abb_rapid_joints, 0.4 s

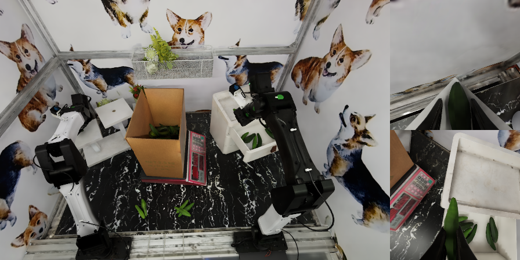R joints 5 92 111 -71 -4 -25, 392 -249 334, 60 13 -79, 47 -86 21, 13. L joints 15 126 114 -48 -39 -47, 486 538 181, 23 72 -66, 95 -30 0, 40. Camera -122 -47 854, 65 -2 -76, -4 -100 -1
T_ROB_R: MoveAbsJ [5.1,92.3,111.0,-70.8,-4.2,-24.8], vmax, fine, tool0;
T_ROB_R: g_MoveTo 13.3;
T_ROB_L: MoveAbsJ [14.6,125.7,113.8,-47.6,-39.4,-46.6], vmax, fine, tool0;
T_ROB_L: g_MoveTo 40.4;

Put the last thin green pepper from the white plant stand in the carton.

T_ROB_R: MoveAbsJ [21.8,93.6,122.0,-58.7,-1.9,-21.0], vmax, fine, tool0;
T_ROB_R: g_MoveTo 10.5;
T_ROB_L: MoveAbsJ [14.7,125.8,112.4,-45.6,-38.4,-45.6], vmax, fine, tool0;
T_ROB_L: g_MoveTo 29.6;
